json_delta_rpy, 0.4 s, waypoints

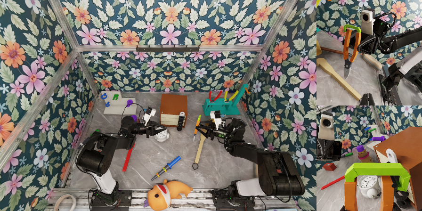R 316 -154 186, 41 91 -9, 83 -42 -36, 43. L 286 42 212, -1 -100 4, -81 3 58, 0. Camera -119 66 889, 64 1 -77, 0 -100 -1

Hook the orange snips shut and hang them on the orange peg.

{"right": {"position": {"x": 27.5, "y": -56.1, "z": -10.1}, "rotation": {"roll": -2.3, "pitch": 0.5, "yaw": -9.5}, "grip": 0.00}, "left": {"position": {"x": 2.6, "y": 0.9, "z": 3.9}, "rotation": {"roll": -0.5, "pitch": -1.0, "yaw": 1.0}}}
